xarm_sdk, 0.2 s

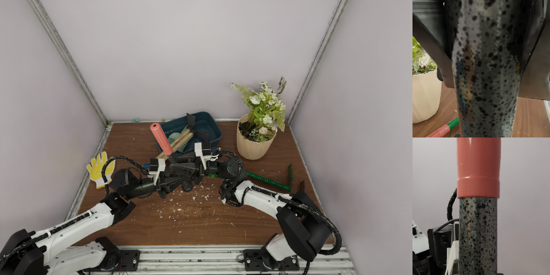R 212 38 362, -3 94 34, 100 4 -2, 22. L 214 19 282, 26 -96 8, -97 -25 6, 24. Camera -127 -70 883, 65 1 -76, 0 -100 -1
right.set_servo_cartesian([211.8, 37.9, 362.2, -4.0, -70.2, -84.0])
right.set_gripper_position(198)
left.set_servo_cartesian([213.6, 18.5, 281.6, 39.0, -84.1, 65.9])
left.set_gripper_position(224)

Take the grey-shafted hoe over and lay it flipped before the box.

right.set_servo_cartesian([211.9, 37.9, 362.3, -4.0, -70.2, -84.0])
right.set_gripper_position(0)
left.set_servo_cartesian([215.0, 18.9, 282.4, 38.7, -84.1, 66.7])
left.set_gripper_position(0)
